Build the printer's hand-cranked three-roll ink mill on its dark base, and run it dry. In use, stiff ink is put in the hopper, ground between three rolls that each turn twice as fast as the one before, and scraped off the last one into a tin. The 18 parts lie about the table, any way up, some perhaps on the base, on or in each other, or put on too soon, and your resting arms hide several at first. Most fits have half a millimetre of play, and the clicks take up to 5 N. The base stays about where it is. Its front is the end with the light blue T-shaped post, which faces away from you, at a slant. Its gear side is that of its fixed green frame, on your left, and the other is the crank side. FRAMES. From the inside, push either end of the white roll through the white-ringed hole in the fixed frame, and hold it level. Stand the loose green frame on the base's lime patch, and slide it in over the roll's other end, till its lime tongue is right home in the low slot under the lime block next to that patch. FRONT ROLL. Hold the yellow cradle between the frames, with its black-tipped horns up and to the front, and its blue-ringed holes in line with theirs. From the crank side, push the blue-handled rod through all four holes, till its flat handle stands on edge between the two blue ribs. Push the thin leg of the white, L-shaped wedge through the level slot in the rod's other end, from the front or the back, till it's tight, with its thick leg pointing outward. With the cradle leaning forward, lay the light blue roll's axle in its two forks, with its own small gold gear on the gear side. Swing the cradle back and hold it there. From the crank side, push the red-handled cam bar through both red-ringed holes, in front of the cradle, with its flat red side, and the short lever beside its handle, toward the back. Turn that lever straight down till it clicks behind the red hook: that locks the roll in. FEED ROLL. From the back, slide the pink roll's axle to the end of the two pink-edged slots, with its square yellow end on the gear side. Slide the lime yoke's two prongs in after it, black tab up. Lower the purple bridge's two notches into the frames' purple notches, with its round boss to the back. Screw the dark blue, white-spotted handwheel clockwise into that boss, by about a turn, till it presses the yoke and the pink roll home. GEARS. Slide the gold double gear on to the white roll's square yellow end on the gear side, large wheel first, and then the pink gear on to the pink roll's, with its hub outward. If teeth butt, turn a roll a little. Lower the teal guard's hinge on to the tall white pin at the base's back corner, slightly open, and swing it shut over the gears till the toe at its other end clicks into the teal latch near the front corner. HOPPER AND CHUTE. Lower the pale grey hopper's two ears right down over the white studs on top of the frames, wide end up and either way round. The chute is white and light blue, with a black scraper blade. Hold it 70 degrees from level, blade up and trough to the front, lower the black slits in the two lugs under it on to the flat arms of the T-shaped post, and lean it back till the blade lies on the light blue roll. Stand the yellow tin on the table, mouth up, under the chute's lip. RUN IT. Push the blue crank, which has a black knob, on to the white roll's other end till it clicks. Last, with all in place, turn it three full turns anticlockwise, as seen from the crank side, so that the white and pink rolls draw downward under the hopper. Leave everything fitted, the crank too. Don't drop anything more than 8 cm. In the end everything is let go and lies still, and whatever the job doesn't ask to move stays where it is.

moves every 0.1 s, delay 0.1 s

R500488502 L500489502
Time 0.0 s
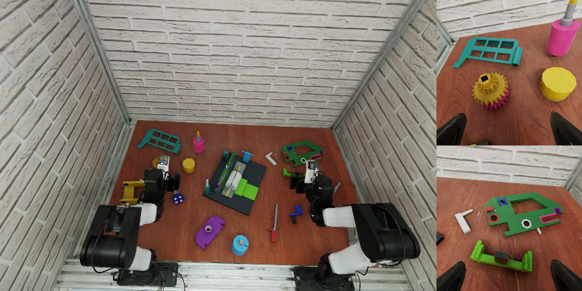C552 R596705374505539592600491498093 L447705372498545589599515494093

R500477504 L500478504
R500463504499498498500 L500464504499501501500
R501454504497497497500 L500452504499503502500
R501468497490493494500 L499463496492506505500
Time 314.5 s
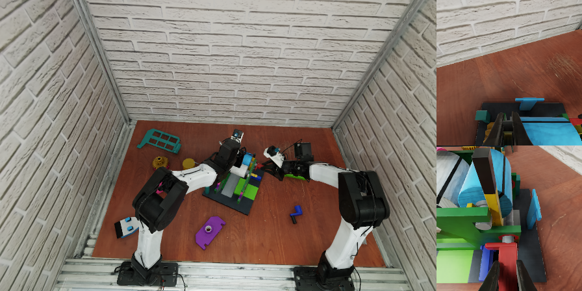C552 R552707381423555534541501591020 L524690393536547580591500459010

R498500502
R496500503
R493500504500499500490
R493501503
R496501502
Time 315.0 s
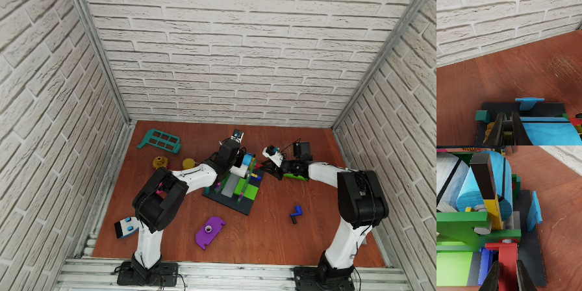C552 R550707381423555533540501591020 L524690393536547580591500459010

R498501501
R498501501
R498501501
R498501501
R498501501
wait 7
R499500500504500498490
R499500500509500496490
R499500500515500494490
R499500500521500491490
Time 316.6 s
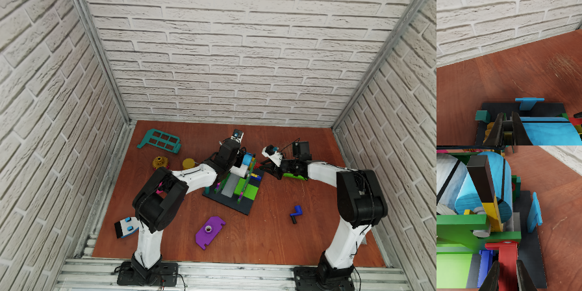C552 R550707382423555534540500591020 L524690393536547580591500459010

R499499500524500489490
R499500501525500488490
R499500501525500488490
R499500501525500488490
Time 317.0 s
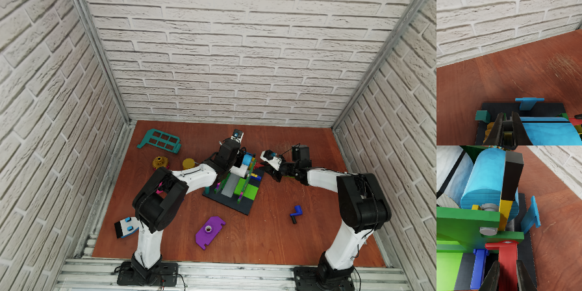C552 R550707382428553544540480589020 L524690393536547580591500459010

R500499501524500489490
R500499501523500489490
R499499501518500492490
R499499501512500494490
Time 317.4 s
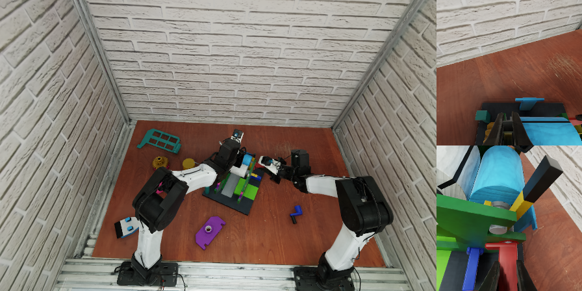C552 R550707382432550554538460584020 L524690393536547580591500459010

R499499501508500496490
R499499500507500496490
R499499500506500496490
R499500500506500497490
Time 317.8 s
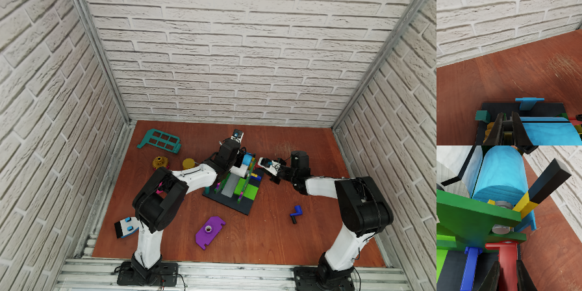C552 R550707382433549556537457582020 L524690393536547581591500459010

R499499500506500497490
R499499500506500497490
R499500500505500497490
R499499500505500497490
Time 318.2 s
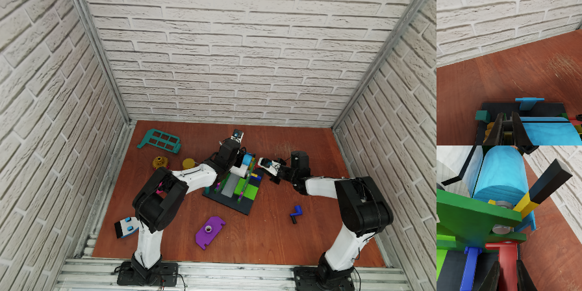C552 R550707382433549556537456582020 L524690393536547581591500459010

R499499500505500497490
R499499500505500497490
R499499500505500497490
R499499500505500497531
R499499500505500497531
R500500500505500497522
R506501500503501498500
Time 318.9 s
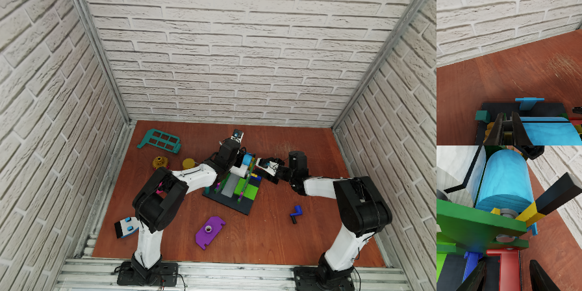C552 R548706382433548557535453581049 L524690393536547581591500459010

R507502499
R505501498
R503499499495500502500
R502498500490500505500
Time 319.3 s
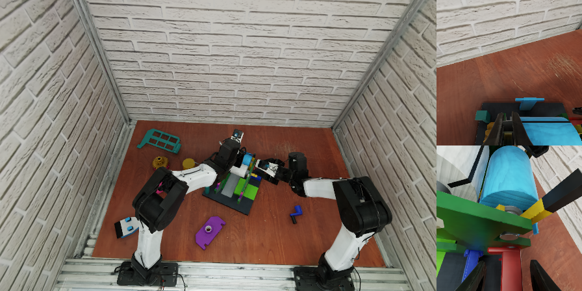C552 R549707382434548558534451580050 L524690393536547580591500459010

R501498500484500507500
R497495500481499510500
R496497498478499512500
R495502495475498512500
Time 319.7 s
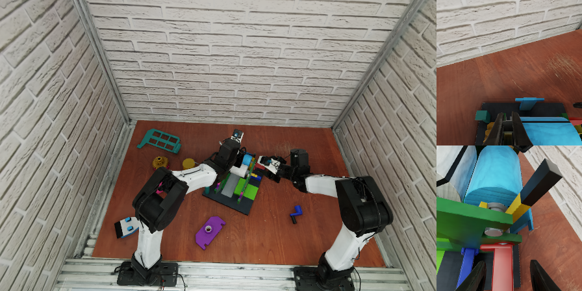C552 R550706383433551554538460584050 L524690393536547580591500459010

R496505492472498512500
R495504492472498512500
R495502491472498513500
R495502490472498513500
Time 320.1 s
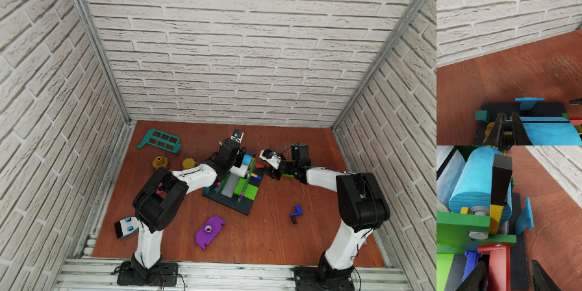C552 R550706384429554544540480589050 L524690393536547580591500459010

R495502490472498513500
R496501490472498513500
R496499490472498513500
R496499489472498513500
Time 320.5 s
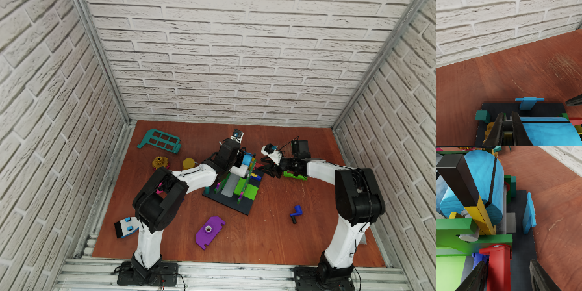C552 R550707384424556532541503591050 L524690393536547580591500459010

R496498489472499514500
R496498488472499514500
R496497488471499514500
R496496489471498514500
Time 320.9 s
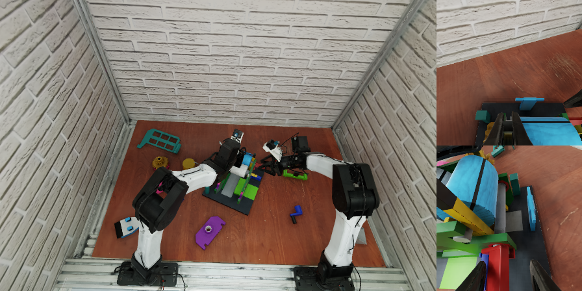C552 R550708384419554521540526588050 L524690393536547580591500459010

R496495490472499514500
R496494488471499514500
R496494487471499514500
R496493489471499514500
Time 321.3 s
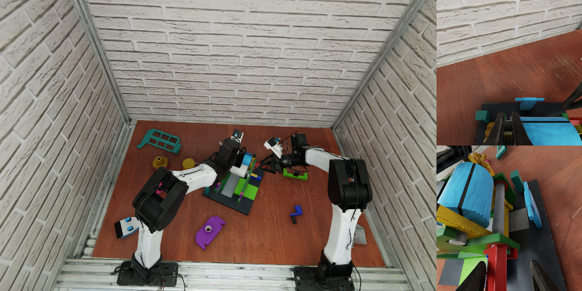C552 R550709384414550510537547580050 L524690393536547580591500459010

R497492489471499515500
R497492489471500515500
R497491488471500515500
R497490488471500515500
